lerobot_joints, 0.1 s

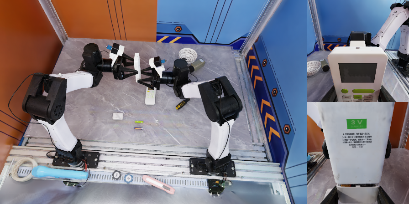R joints 26 114 59 53 -63 1, 351 36 186, 1 100 -2, 100 -1 -5, 53. L joints -13 102 57 45 77 -3, 354 59 245, 0 -100 0, -100 0 4, 54. Camera -162 -40 842, 50 2 -86, 6 -100 1
{"right_j1.pos": 26.5, "right_j2.pos": 114.5, "right_j3.pos": 59.0, "right_j4.pos": 53.1, "right_j5.pos": -63.2, "right_j6.pos": 1.5, "right_grip.pos": 58, "left_j1.pos": -12.6, "left_j2.pos": 101.7, "left_j3.pos": 57.2, "left_j4.pos": 45.4, "left_j5.pos": 77.5, "left_j6.pos": -2.9, "left_grip.pos": 59}

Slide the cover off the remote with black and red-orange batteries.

{"right_j1.pos": 26.6, "right_j2.pos": 115.1, "right_j3.pos": 58.4, "right_j4.pos": 52.2, "right_j5.pos": -63.6, "right_j6.pos": 2.0, "right_grip.pos": 47, "left_j1.pos": -12.5, "left_j2.pos": 101.6, "left_j3.pos": 57.2, "left_j4.pos": 45.6, "left_j5.pos": 77.5, "left_j6.pos": -2.7, "left_grip.pos": 14}
